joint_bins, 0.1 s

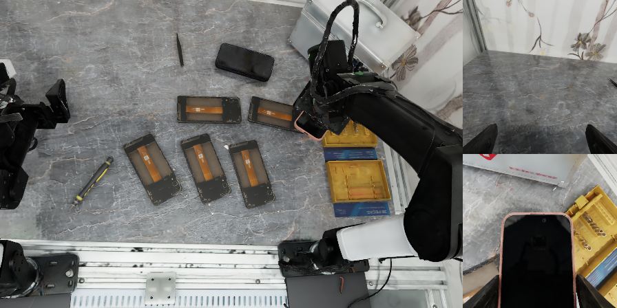R joints 6 90 55 -36 23 42, 330 -329 75, 31 -35 -88, -64 -76 8, 74. L joints 1 93 12 68 4 -5, 366 294 98, 97 -7 -23, -5 -99 10, 94. Camera -8 10 707, 34 -17 -93, -6 -99 15

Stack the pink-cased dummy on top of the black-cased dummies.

128 130 129 133 122 114 92 128 128 128 128 128 128 255
